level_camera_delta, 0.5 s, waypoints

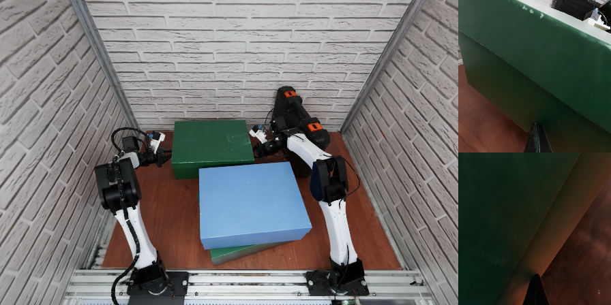R 107 790 629, -75 66 11, 59 58 56, 0. L -249 775 627, 80 31 51, 59 -32 -74, 0. Camera 883, 1 78 63, 100 -1 0

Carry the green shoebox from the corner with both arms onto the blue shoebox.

R489428494507496510500 L530434493503507496500
